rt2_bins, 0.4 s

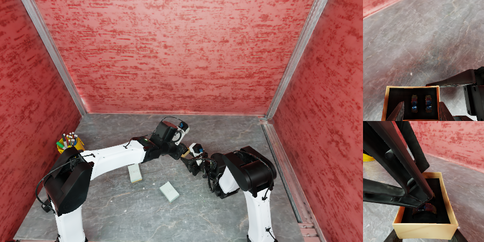R 388 -63 80, 63 76 -14, 77 -64 1, 45. L 394 -40 140, 55 -48 -68, -65 -76 0, 38. Camera -117 -52 815, 71 1 -71, 2 -100 0

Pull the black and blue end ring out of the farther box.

0 128 128 128 128 128 128 145 128 127 125 129 129 128 182
